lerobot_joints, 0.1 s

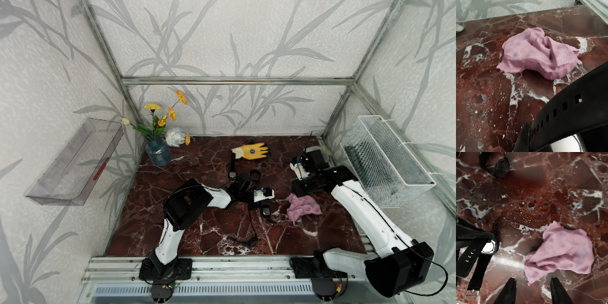R joints 17 71 67 -65 1 0, 258 -230 186, 34 9 -93, 27 -96 0, 32. L joints -47 118 60 23 38 29, 260 -125 57, -1 -89 -46, -99 6 -10, 3. Camera -121 63 880, 64 -1 -77, -1 -100 0
{"right_j1.pos": 16.6, "right_j2.pos": 70.8, "right_j3.pos": 67.0, "right_j4.pos": -65.2, "right_j5.pos": 0.8, "right_j6.pos": 0.4, "right_grip.pos": 35, "left_j1.pos": -46.9, "left_j2.pos": 118.2, "left_j3.pos": 60.3, "left_j4.pos": 23.3, "left_j5.pos": 37.5, "left_j6.pos": 29.0, "left_grip.pos": 3}

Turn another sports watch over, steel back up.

{"right_j1.pos": 16.6, "right_j2.pos": 70.8, "right_j3.pos": 67.0, "right_j4.pos": -65.2, "right_j5.pos": 0.8, "right_j6.pos": 0.4, "right_grip.pos": 35, "left_j1.pos": -46.8, "left_j2.pos": 118.8, "left_j3.pos": 60.3, "left_j4.pos": 25.3, "left_j5.pos": 37.7, "left_j6.pos": 28.8, "left_grip.pos": 46}
